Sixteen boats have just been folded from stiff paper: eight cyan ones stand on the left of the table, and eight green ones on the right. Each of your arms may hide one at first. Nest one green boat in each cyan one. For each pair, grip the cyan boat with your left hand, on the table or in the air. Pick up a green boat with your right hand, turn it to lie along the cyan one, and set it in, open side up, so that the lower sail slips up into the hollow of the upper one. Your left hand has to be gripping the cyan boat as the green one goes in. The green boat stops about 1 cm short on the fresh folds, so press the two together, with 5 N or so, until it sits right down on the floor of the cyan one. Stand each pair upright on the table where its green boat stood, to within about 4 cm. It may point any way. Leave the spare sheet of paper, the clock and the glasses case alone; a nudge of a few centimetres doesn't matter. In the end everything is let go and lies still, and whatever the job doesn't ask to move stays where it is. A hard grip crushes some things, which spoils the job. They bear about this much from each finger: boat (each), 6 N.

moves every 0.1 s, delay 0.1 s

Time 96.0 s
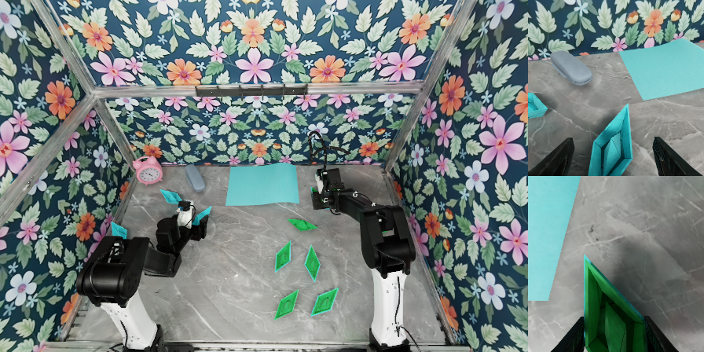C548 R548717409491582556599501515049 L432705387523535591597500476074

R505506500
R502502501
R501502499
R501502499
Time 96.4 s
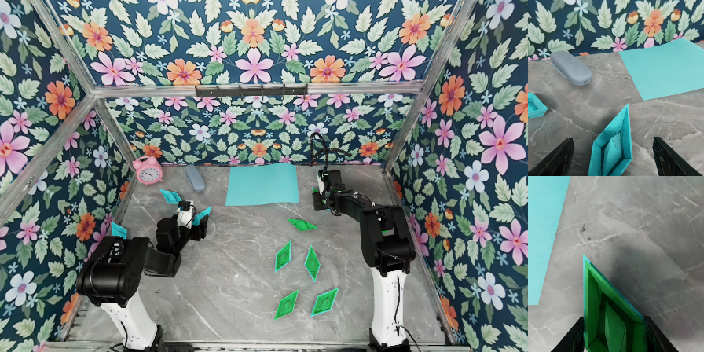C548 R549719409492582557599501513049 L432705387523535591597500476074

R500502498
R500502498
R501502499
R500502498
R500502498
R500502498
R500502498
R500496499499500499519 L500509500500500500492
R500491498499500499519 L499517500500500500492
R500482499500500500511 L498526500500500500495
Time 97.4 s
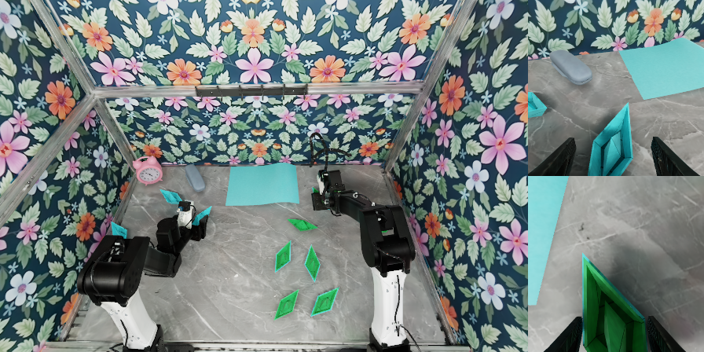C548 R549719409492582556599501513062 L432707387523536591597500476069

R498473501 L498526500
R495458500504496501500 L499518500504500500500
R492444500507493501500 L500509501505500500500
R485433496511486503500 L501498502506500500500
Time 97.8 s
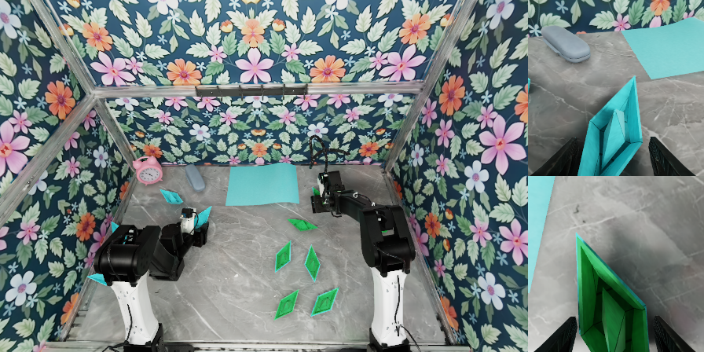C548 R550720405493585552599500513067 L431718386522539589597499477067

R480431491514479504500 L501493501505500500500
R475443484515474505500 L501493501504500500500
R473456481515471505500 L501495499
R471464482515470506500 L501497499
